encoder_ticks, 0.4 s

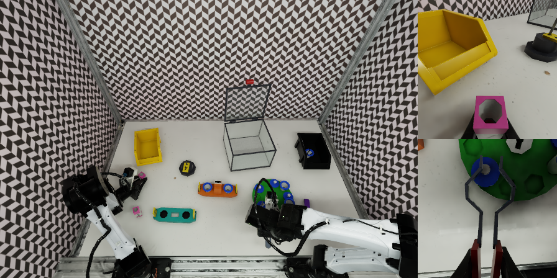R joints 66 70 41 -55 18 69, 127 -145 82, 32 -4 -95, -7 -100 2, 27. L joints 35 120 32 48 64 37, 360 374 18, 79 -53 -30, -56 -83 1, 23. Camera -117 62 886, 63 1 -77, 0 -100 -1
2799,2841,2519,1422,2247,2835,27,2446,3408,2412,2594,2771,2467,23

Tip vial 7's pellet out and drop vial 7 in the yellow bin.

2799,2841,2519,1422,2247,2835,27,2429,3249,2449,2289,2722,2504,17
